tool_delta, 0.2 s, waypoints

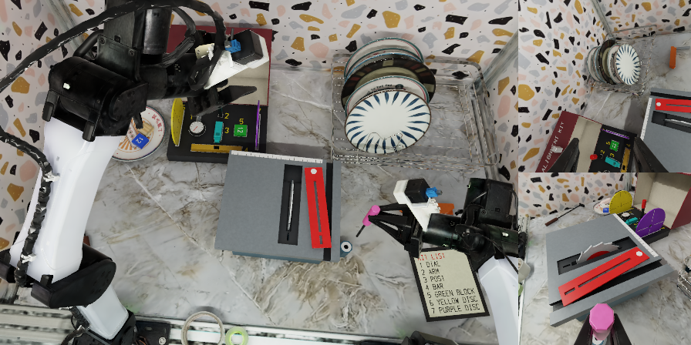R 233 678 235, -84 40 38, 46 14 88, 15. L -18 448 380, 74 49 45, 25 43 -87, 47. Camera 887, 1 90 43, 100 -1 0

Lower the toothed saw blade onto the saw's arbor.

R477487515506504474485 L502499498501502501501
